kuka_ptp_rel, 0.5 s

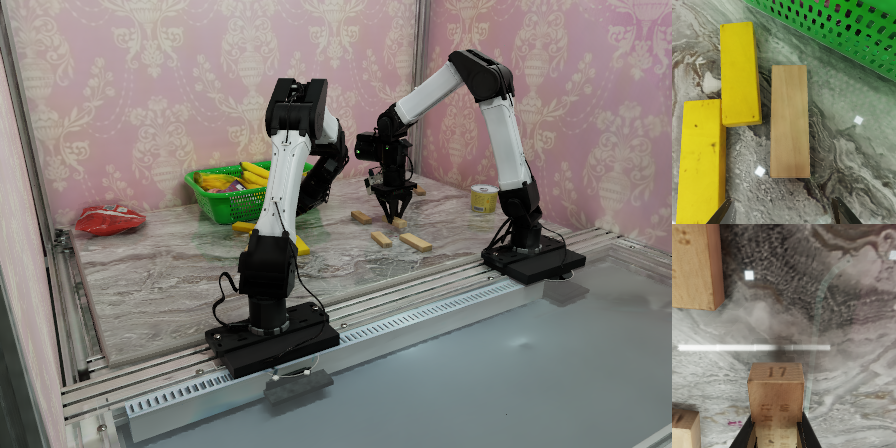R joints 24 109 71 -53 0 24, 299 -170 34, -4 -2 -100, 0 -100 2, 24. L joints -42 130 99 -48 -37 -71, 413 63 51, 52 34 -79, 53 -85 -1, 52. Camera -706 584 492, 81 -47 -36, -50 -86 -1

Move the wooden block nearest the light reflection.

R: PTP_REL {A1 -0.11, A2 -0.11, A3 -0.14, A4 0.17, A5 -0.10, A6 -0.04}
R: GRIP(12.2)
L: PTP_REL {A1 -0.04, A2 0.30, A3 0.34, A4 -0.35, A5 -0.16, A6 -0.31}
L: GRIP(51.2)
